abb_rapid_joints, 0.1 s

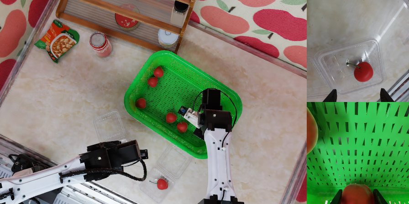R joints 20 134 109 -70 11 -62, 412 -186 30, -3 -21 -98, 99 -13 0, 41. L joints -48 96 68 -61 5 9, 186 71 87, -6 -8 -99, -85 -52 9, 55. Camera 335 -3 966, 9 4 -100, 43 -90 0
T_ROB_R: MoveAbsJ [20.0,133.7,108.7,-70.4,10.7,-61.9], vmax, fine, tool0;
T_ROB_R: g_MoveTo 40.8;
T_ROB_L: MoveAbsJ [-48.4,95.7,68.5,-61.2,5.3,8.9], vmax, fine, tool0;
T_ROB_L: g_MoveTo 55.1;

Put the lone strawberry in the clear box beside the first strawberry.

T_ROB_R: MoveAbsJ [20.7,128.3,109.0,-71.8,9.7,-61.7], vmax, fine, tool0;
T_ROB_R: g_MoveTo 39.5;
T_ROB_L: MoveAbsJ [-48.0,90.3,68.2,-58.6,-1.3,-1.0], vmax, fine, tool0;
T_ROB_L: g_MoveTo 54.9;
